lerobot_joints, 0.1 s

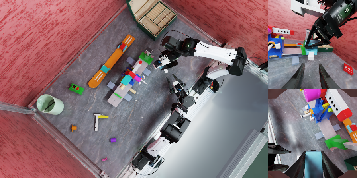R joints 19 78 66 -54 -24 -47, 268 -140 170, 22 49 -84, 94 -33 5, 35. L joints -86 123 53 76 -67 -8, 182 -130 140, 94 -33 4, -33 -92 22, 34. Camera 149 255 1323, 13 -16 -98, -77 -64 0
{"right_j1.pos": 19.3, "right_j2.pos": 77.9, "right_j3.pos": 65.8, "right_j4.pos": -54.4, "right_j5.pos": -23.9, "right_j6.pos": -47.3, "right_grip.pos": 39, "left_j1.pos": -85.8, "left_j2.pos": 123.2, "left_j3.pos": 52.9, "left_j4.pos": 75.9, "left_j5.pos": -66.9, "left_j6.pos": -8.3, "left_grip.pos": 37}

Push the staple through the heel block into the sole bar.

{"right_j1.pos": 19.3, "right_j2.pos": 77.9, "right_j3.pos": 65.8, "right_j4.pos": -54.4, "right_j5.pos": -23.9, "right_j6.pos": -47.3, "right_grip.pos": 0, "left_j1.pos": -83.1, "left_j2.pos": 126.9, "left_j3.pos": 55.2, "left_j4.pos": 81.1, "left_j5.pos": -64.6, "left_j6.pos": -5.2, "left_grip.pos": 38}
